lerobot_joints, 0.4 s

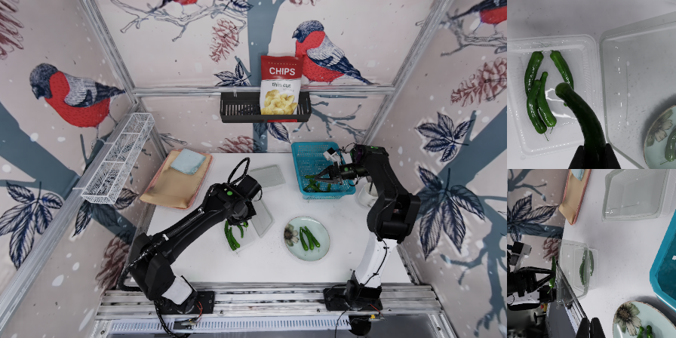R joints -8 117 109 -86 -62 -21, 398 -212 225, 10 89 -45, 22 -46 -86, 0. L joints -41 89 79 -64 -5 -61, 261 93 168, 28 -11 -95, 32 -92 20, 15. Camera -107 60 898, 64 -1 -77, -2 -100 0
{"right_j1.pos": -8.1, "right_j2.pos": 117.3, "right_j3.pos": 109.0, "right_j4.pos": -85.8, "right_j5.pos": -61.8, "right_j6.pos": -20.7, "right_grip.pos": 0, "left_j1.pos": -41.5, "left_j2.pos": 88.8, "left_j3.pos": 79.4, "left_j4.pos": -63.7, "left_j5.pos": -5.4, "left_j6.pos": -61.4, "left_grip.pos": 15}

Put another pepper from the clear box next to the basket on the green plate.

{"right_j1.pos": -8.1, "right_j2.pos": 117.3, "right_j3.pos": 109.0, "right_j4.pos": -85.8, "right_j5.pos": -61.8, "right_j6.pos": -20.7, "right_grip.pos": 0, "left_j1.pos": -45.9, "left_j2.pos": 95.1, "left_j3.pos": 96.8, "left_j4.pos": -76.0, "left_j5.pos": -7.1, "left_j6.pos": -68.1, "left_grip.pos": 14}
